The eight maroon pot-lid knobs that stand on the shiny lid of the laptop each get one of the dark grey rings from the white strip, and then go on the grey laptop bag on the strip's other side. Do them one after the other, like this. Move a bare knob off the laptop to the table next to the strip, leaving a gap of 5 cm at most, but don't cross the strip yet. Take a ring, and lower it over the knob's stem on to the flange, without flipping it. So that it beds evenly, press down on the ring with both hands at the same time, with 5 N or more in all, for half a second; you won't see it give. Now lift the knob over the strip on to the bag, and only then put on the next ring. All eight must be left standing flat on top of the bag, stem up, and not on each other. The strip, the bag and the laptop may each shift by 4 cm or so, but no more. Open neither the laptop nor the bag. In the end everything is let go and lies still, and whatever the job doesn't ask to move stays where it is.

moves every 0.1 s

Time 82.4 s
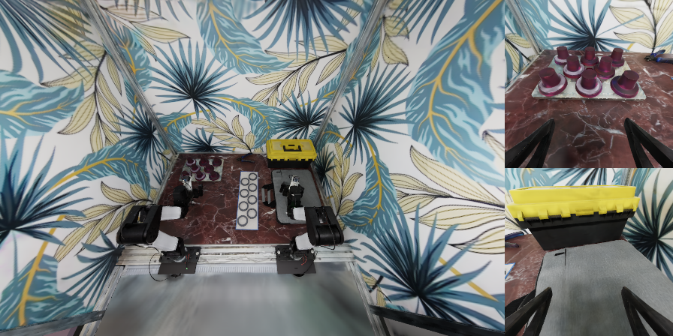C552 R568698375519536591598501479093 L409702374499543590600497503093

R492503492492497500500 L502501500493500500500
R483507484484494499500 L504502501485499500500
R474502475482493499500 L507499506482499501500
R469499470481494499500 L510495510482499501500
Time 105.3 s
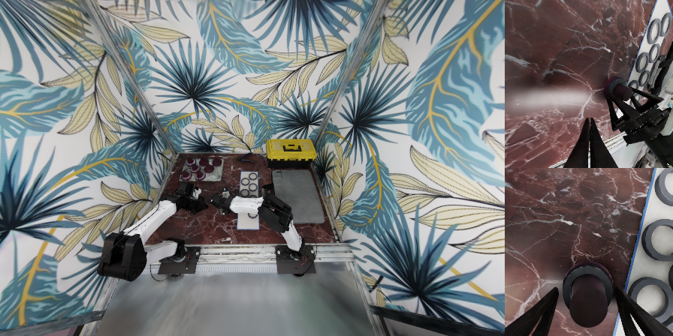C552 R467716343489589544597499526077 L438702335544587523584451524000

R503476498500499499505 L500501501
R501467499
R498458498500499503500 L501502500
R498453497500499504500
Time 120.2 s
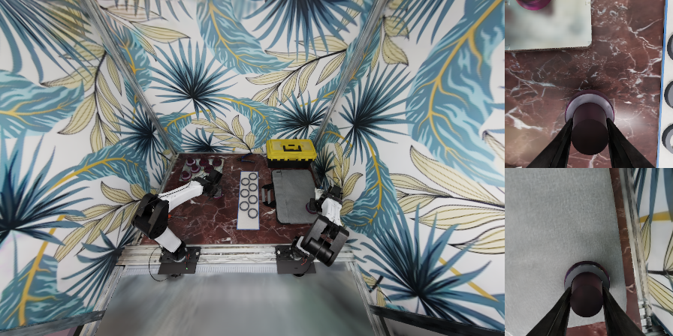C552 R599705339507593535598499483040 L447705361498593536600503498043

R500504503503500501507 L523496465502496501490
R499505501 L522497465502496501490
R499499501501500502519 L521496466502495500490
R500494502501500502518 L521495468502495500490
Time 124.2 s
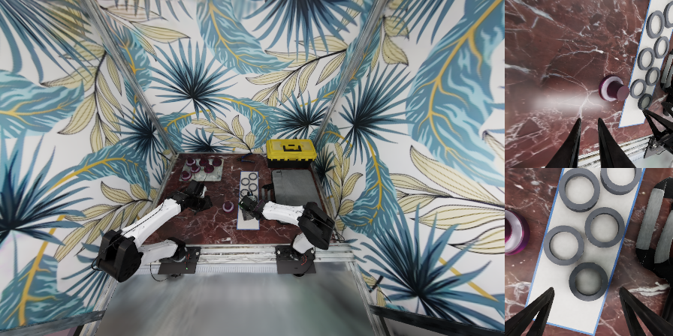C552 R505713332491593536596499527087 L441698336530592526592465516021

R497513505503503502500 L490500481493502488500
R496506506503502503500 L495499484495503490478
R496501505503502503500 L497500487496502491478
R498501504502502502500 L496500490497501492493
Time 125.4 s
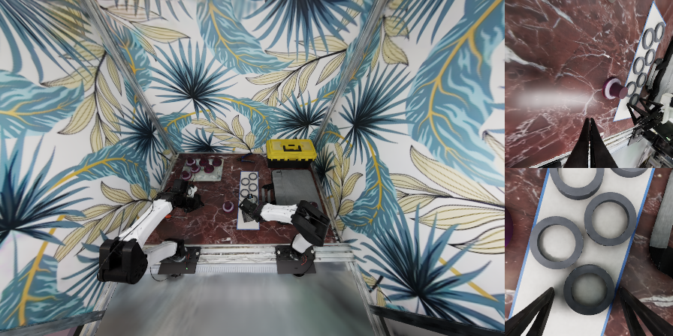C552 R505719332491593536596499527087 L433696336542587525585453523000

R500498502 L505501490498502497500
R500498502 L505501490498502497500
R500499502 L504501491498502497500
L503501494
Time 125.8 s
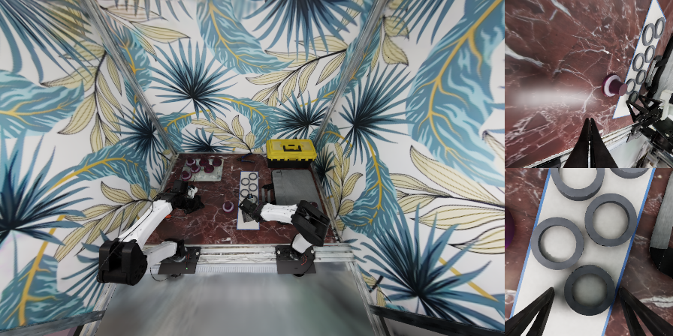C552 R504719332490593537596500527087 L434697334544587523584451523000

L502500497
hold
hold
hold
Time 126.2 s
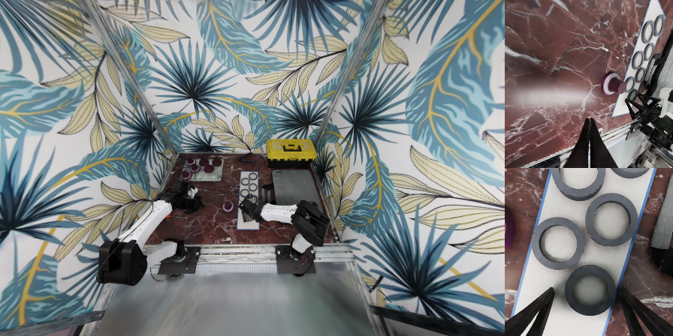C552 R504719332490593536596500527087 L435697333545586523584451522000

hold
R500499500500501500476
R500500500500501500476
R501501499500501499460
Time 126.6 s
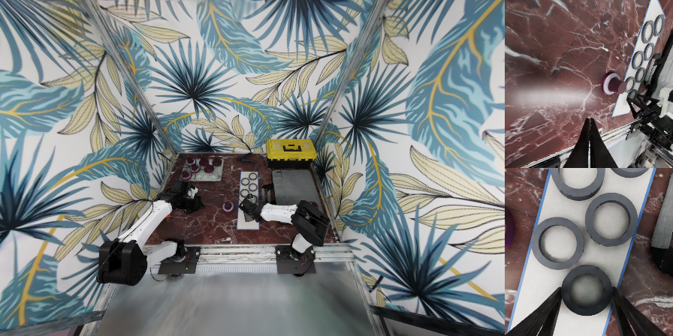C552 R504719332490593536596500527065 L435697333545586523584451522000

R503502498499500498460
R501487499500500499460
R500472500501500500460
R499471501501500501460
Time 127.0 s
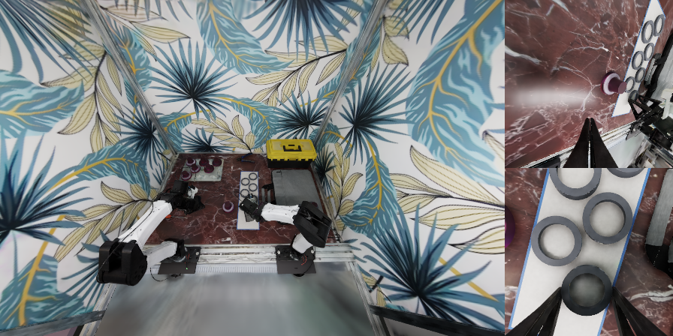C552 R505716332490593536596500526065 L435697333545586523584451522000

R493464504
R491464504501501500490
R483471505500501497490
R476477507500501496490
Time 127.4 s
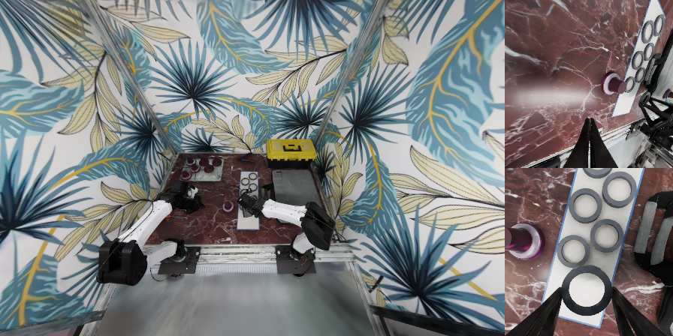C552 R500705334487592538597503525065 L435697333545586523584451522000

R470486507499501495490
R469491507499501494490
R468491508500501495490
R466490509501501496490
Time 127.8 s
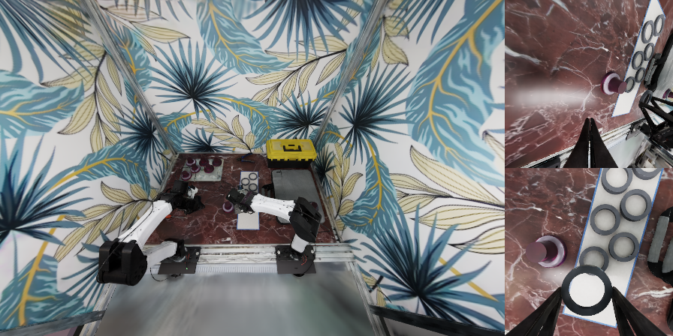C552 R488701337489593536597502525065 L435697333545586523584451522000

R466492510501500497490
R466495510501500496490
R466498509501500496490 L500506501499499501500
R466499508502500496490 L501510501498499501500
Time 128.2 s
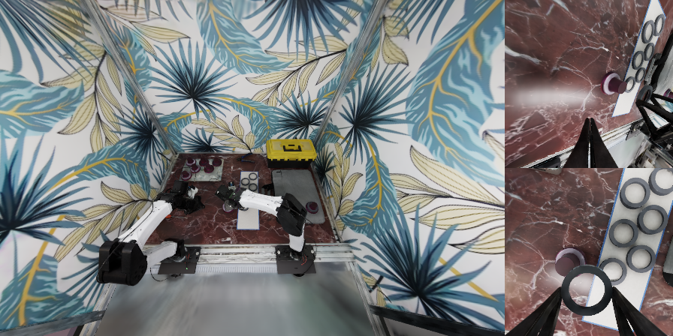C552 R476699341488593536597502525065 L435697333545587522584451522000

R477500504502500496490 L501510501
R482500504502501496490 L501508503
R484500504502501496490 L501505504
R482500506502500497490 L502504505501500501500
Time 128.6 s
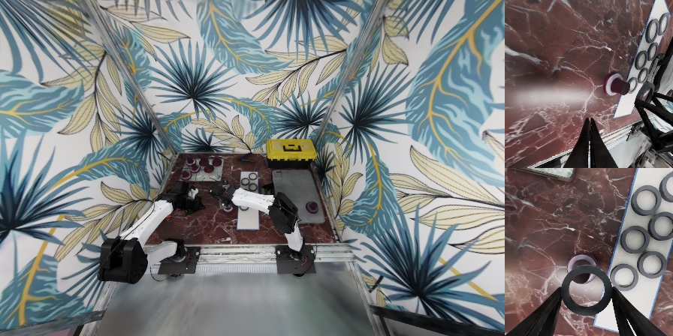C552 R468699343489592536597502525065 L434699334545587522584451523000

R486501504502500497490 L502504503
R493506501501500497490 L501504503
R497509500502500497490 L501503503
R498511500502499497490 L502502504500499500500
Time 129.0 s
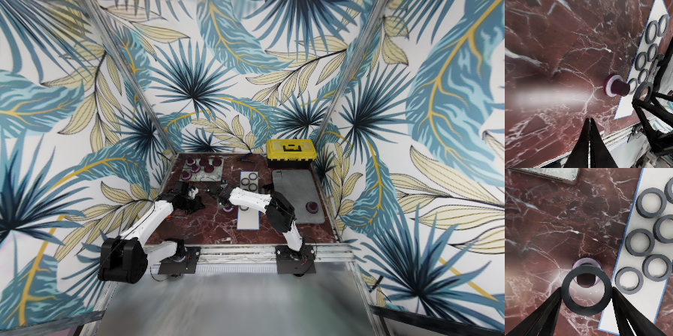C552 R466700344489592536597502524065 L434699334544587523584451523000

R498514500502499497490 L502502504
R499516499501499496490 L502502504501499500500
R499515499501499496490 L501502503
R499514500501499497490 L501502502
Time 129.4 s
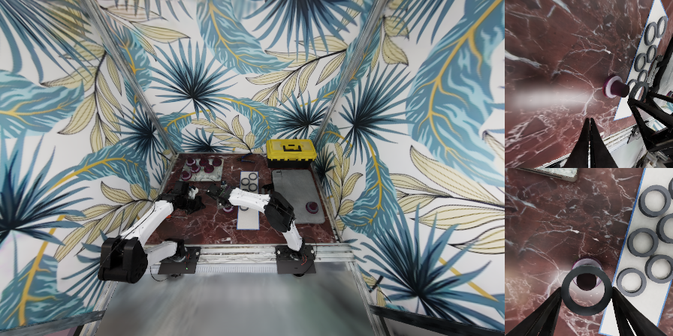C552 R466702344489593536597502524065 L434699335544586524584451522000

R499513500501498497490 L501502501
R499512499500498497490 L502502501
R499510500501498497490 L501502501
R500509499500498497490
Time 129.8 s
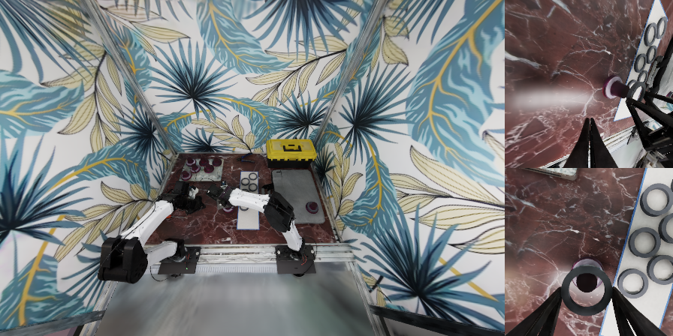C552 R466703344489592536597502524065 L435699335544586524584451523000

R500509499500498497490
R500509499500498497490
R500509499500498497490
R500508499500499497490
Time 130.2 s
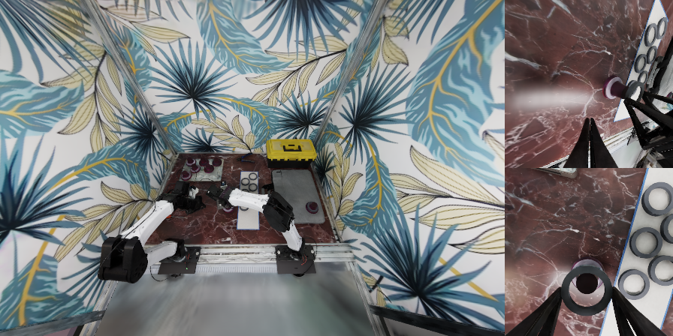C552 R466704344489593536597501525065 L435700335544586524584451523000

R500505499
hold
hold
R500498500
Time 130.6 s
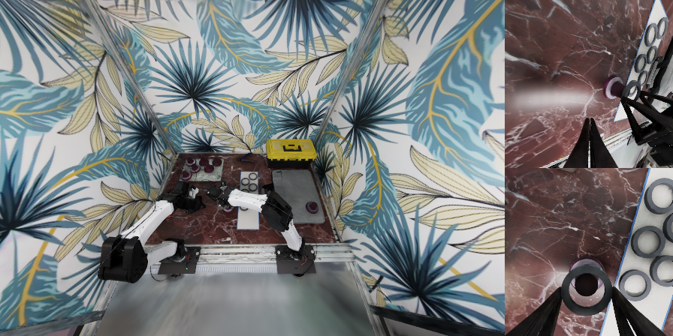C552 R466705343491593536597500525065 L435700335544586524584451523000

R500498500
R500498500
R500498501
hold
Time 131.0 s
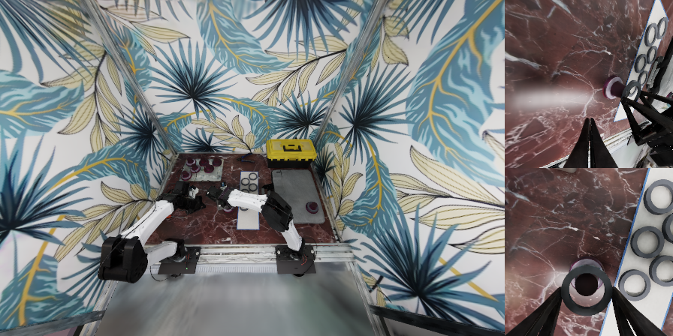C552 R466705343491593536597499525065 L435700335544586524584451523000

R500498501
hold
R499498501
R499498501
R500504499499500500490 L500501499
R501510497498499498490 L501502499499500500500
R501516498498499497490 L501502499
R500522498497499497490 L501502501
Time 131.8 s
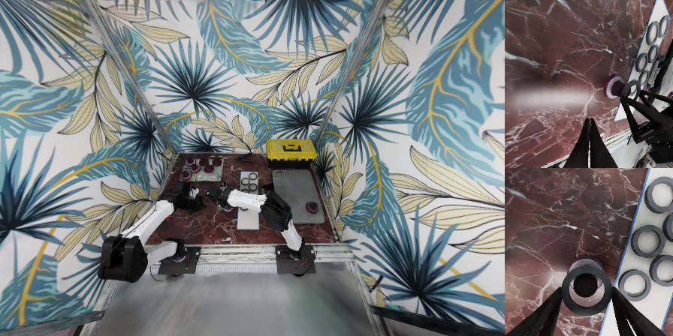C552 R466707343493593535597498526065 L435700335544587523584451523000

R498524499499500499490 L500502501
R496524501501500502490 L501502502
R498523501501500503490 L501502502
R500524500 L501501502
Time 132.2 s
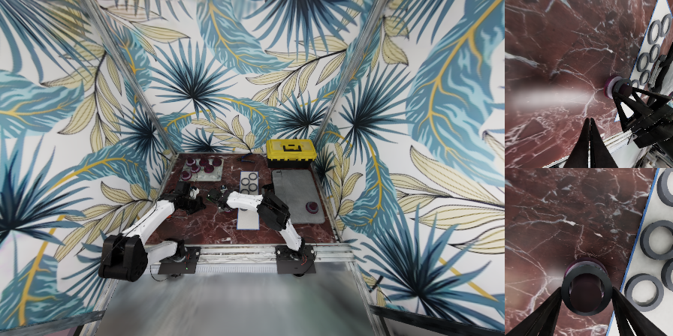C552 R466713343493593535597498526065 L435701335544587523584451523000

R501521500500500501504 L501501502
R501518500 L501501502
R503511499499500499514 L501501502
R504506498499500499511 L500502502
